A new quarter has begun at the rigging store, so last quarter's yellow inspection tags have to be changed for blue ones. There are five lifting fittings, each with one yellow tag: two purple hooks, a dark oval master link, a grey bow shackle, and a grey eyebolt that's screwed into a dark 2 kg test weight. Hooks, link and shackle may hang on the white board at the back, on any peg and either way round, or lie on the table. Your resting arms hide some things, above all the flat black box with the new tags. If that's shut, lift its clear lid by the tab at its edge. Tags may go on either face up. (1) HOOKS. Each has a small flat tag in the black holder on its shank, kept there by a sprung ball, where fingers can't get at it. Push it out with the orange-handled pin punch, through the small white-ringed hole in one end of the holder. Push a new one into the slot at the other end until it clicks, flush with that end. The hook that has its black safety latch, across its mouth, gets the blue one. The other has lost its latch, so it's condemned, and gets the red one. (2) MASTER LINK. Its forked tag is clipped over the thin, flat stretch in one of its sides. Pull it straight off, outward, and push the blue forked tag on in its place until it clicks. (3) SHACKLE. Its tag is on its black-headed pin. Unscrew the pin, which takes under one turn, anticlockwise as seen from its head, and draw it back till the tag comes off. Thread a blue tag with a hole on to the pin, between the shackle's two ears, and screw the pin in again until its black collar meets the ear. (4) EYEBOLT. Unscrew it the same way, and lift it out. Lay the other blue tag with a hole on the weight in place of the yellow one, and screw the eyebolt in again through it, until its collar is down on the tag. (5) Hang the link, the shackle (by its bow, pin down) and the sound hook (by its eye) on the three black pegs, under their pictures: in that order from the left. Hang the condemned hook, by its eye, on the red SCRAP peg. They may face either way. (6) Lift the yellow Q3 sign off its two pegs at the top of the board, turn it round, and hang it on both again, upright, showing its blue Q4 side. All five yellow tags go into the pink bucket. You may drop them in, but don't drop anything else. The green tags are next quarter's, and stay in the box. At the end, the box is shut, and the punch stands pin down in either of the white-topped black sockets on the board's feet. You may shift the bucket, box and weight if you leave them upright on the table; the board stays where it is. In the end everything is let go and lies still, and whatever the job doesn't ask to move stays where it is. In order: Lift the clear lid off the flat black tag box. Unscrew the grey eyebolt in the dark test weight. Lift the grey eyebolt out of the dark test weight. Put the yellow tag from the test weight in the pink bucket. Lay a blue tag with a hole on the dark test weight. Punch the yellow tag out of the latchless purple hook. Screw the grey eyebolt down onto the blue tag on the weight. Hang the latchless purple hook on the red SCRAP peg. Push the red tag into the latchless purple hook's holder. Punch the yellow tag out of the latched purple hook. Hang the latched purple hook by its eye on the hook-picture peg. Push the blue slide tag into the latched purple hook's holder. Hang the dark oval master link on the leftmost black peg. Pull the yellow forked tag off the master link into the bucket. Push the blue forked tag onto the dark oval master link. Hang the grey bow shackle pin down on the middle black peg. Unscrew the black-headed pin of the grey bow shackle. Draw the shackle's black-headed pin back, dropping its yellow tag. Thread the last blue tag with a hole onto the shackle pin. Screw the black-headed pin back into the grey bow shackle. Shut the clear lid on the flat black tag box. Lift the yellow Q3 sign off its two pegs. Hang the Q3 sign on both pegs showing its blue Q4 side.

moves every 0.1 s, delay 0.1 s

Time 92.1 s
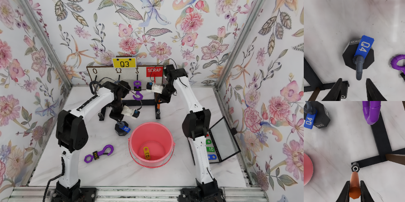C550 R510680398457590509523501597017 L457688374503600506486506401040

L518461505514479482500
L518467508514479481500
L518470511515479481500
L518469515516478480500
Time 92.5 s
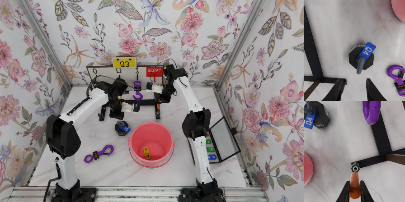C550 R510680398457590509523501597017 L460682374514598517505516401040

L518469517518478480500
L518469519518478479500
L517470521519479479500
L516470524520478479500
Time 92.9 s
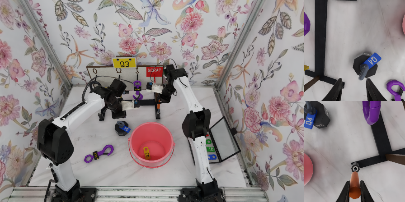C550 R510680398457590509523501597017 L463680376522592531526525407040

L515472525520478479500
L514471526521478479500
L514470528521477479500
L513469529522477479500
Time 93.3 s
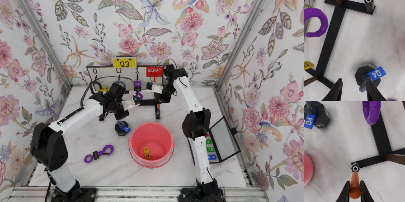C550 R510680398457590509523501597017 L466681379526585546546531417040

L513468530523477478500
L511468529523477478500
L511466529523477477500
L511464529524477477500
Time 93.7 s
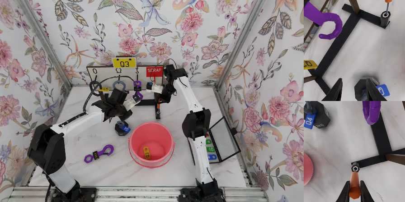C550 R510680398457590509523501597017 L470683384526575561564533431040

L511463528524476477500
L511463527524476477500
L510464527524476476500
L509468526523476477500
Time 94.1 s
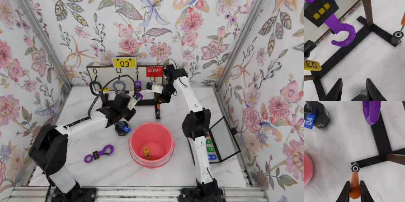C550 R510680398457590509523501597017 L473681389523561576580532450040

L508473525522476477500
L509476524521476478500
L508476521521476478500
L508474519520476478500
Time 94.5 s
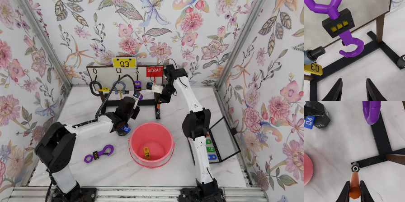C550 R510680398457590509523501597017 L477681394515546587592526470040

L504473515517481481500
L502472513516483482500
L503469512516484483500
L505469512516484483500
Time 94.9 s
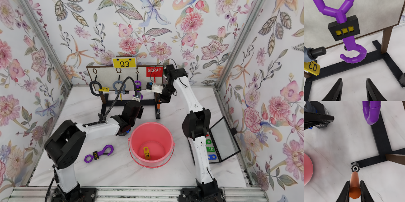C550 R510680398457590509523501597017 L479681396506537593597519486040

L506471510515487484500
L506470509514487484500
L504469509514487484500
L504470508512489486500
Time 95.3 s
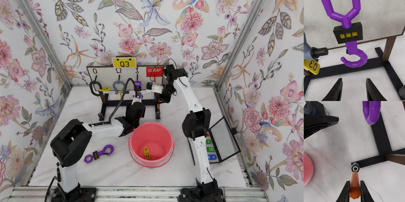C550 R510680398457590509523501597017 L481680397500530596599513496040

L503473507511492489500
L500475506509494491500
L500477506508495492500
L501478505507496492500
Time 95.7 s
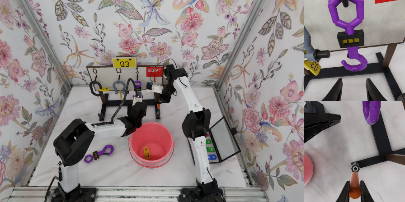C550 R510680398457590509523501597017 L482678398497526596599511500040

L501478505507497492500
L501481504506497493500
L501487502504498495500
L500493501502499497500
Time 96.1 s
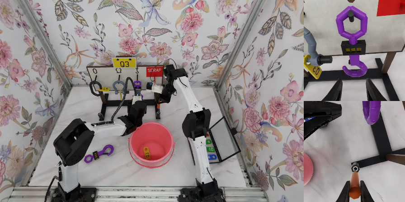C550 R510680398457590509523501597017 L482673399495521598600504504040

L501498500
hold
hold
hold
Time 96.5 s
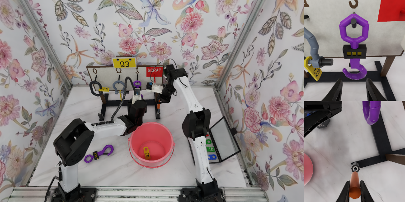C550 R510680398457590509523501597017 L482672400495520598600503504040

L499501506
L498501512500500500500
L498501519501501500500
L499504522
L496506522
L497505520500501501500
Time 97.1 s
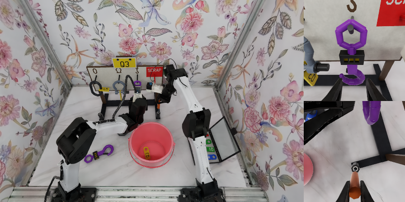C550 R510680398457590509523501597017 L483672404495519598600501505040

L498504516
L499504514
L498505513
L497505513
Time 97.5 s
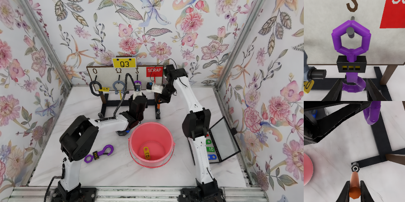C550 R510680398457590509523501597017 L483672408496518598600499505040

L497504513
L497505512500502502500
L497505509499502502500
L497505506499502503500
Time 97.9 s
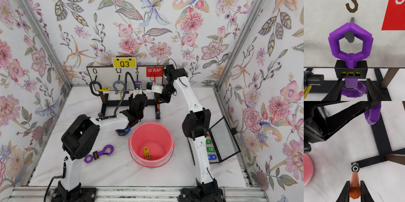C550 R510680398457590509523501597017 L483672410496518598600499504040

L497504505499502503500
L497504505499501503500
L497504505
L497504504
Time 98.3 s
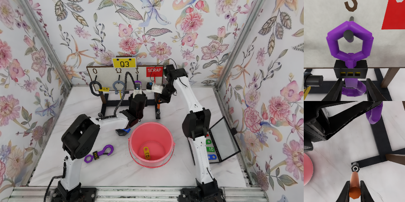C550 R510680398457590509523501597017 L483673411497518598600500504040

L498503503
hold
hold
hold
